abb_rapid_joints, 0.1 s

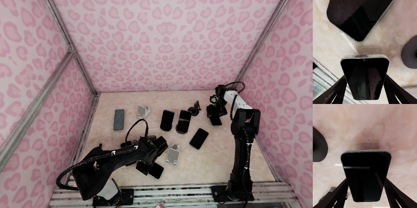R joints -4 137 120 -72 -2 -7, 469 -334 37, 1 3 -100, 4 -100 -3, 72. L joints -52 86 49 -55 -3 -110, 146 135 35, 2 7 -100, 85 -52 -2, 71. Camera -103 89 875, 64 -2 -77, -3 -100 0
T_ROB_R: MoveAbsJ [-4.2,136.7,119.6,-72.2,-2.2,-6.9], vmax, fine, tool0;
T_ROB_R: g_MoveTo 71.6;
T_ROB_L: MoveAbsJ [-52.1,86.2,48.7,-54.9,-3.4,-109.8], vmax, fine, tool0;
T_ROB_L: g_MoveTo 71.3;

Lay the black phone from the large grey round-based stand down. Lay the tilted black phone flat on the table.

T_ROB_R: MoveAbsJ [-4.9,138.9,117.4,-73.9,0.0,-5.3], vmax, fine, tool0;
T_ROB_R: g_MoveTo 60.2;
T_ROB_L: MoveAbsJ [-51.3,89.0,45.5,-51.1,0.2,-111.8], vmax, fine, tool0;
T_ROB_L: g_MoveTo 60.1;
